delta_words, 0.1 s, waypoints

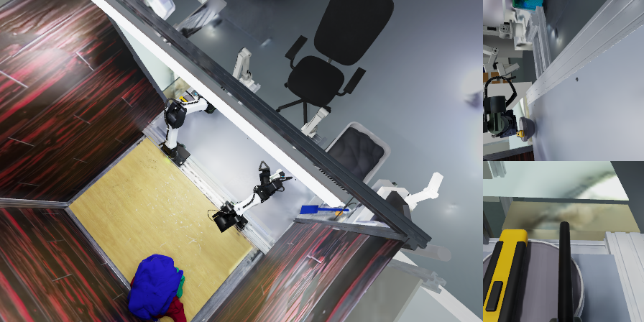R -335 1259 783, -66 39 64, 68 -6 73, 9. L 130 1207 271, -7 40 91, 18 91 -38, 93. Camera 1369, -1 97 25, 100 1 0

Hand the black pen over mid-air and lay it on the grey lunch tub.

R left 10 down 1 near 5 tipnear 1 tipleft 5 close 9 L right 0 tipaway 0 open 1
